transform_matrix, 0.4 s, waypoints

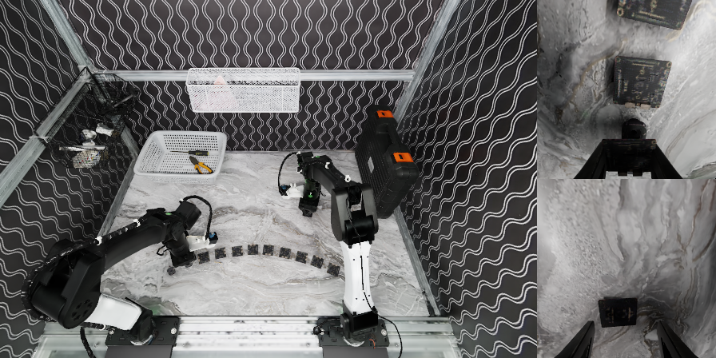R 420 -212 34, 0 -1 -100, 97 -26 1, 56. L 208 215 44, 1 3 -100, -91 -41 -2, 37. Camera -125 -62 879, 63 0 -78, 0 -100 0
right matrix: 0.259 0.966 0.003 0.420 0.966 -0.259 -0.008 -0.212 -0.007 0.005 -1.000 0.034; gripper: 0.056
left matrix: 0.411 -0.912 0.009 0.208 -0.912 -0.410 0.026 0.215 -0.020 -0.019 -1.000 0.044; gripper: 0.037

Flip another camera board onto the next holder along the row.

right matrix: 0.259 0.966 -0.006 0.415 0.966 -0.259 -0.008 -0.213 -0.009 -0.004 -1.000 0.017; gripper: 0.057
left matrix: 0.402 -0.916 0.005 0.207 -0.915 -0.402 0.027 0.214 -0.023 -0.016 -1.000 0.029; gripper: 0.032
